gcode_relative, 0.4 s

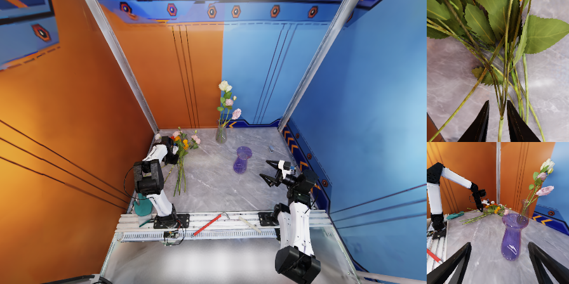R 198 -219 252, 57 82 -2, 82 -57 1, 93. L 362 341 62, 18 -2 -98, -19 -98 -1, 29. Camera -133 59 878, 64 -1 -77, -2 -100 -1

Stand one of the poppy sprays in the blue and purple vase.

T2 G91 G1 X0.7 Y-0.6 Z-5.3 A0.0 B0.0 C0.0 S27.8
